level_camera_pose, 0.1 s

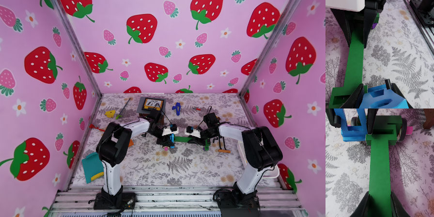R 159 839 439, -71 70 8, 9 -2 100, 28. L 50 810 413, 76 61 -21, -15 -15 -98, 40. Camera 885, -1 77 64, 100 1 0
R540710360429570508509498600028 L513702353576561479485485402040

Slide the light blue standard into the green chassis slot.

R540710359429570507509499600000 L512703353576562481486487402000
